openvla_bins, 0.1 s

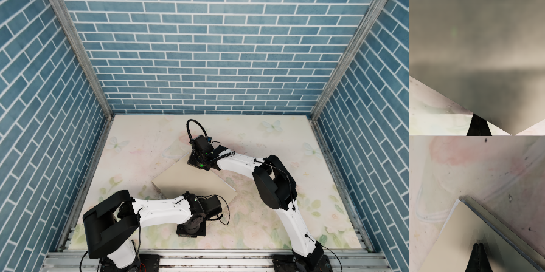R -46 119 1022, -37 16 91, 87 40 29, 0. L -48 370 836, -4 63 77, 100 7 -1, 0. Camera 896, 1 -63 -78

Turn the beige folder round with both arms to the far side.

128 128 128 129 129 128 0 133 127 129 128 129 128 0
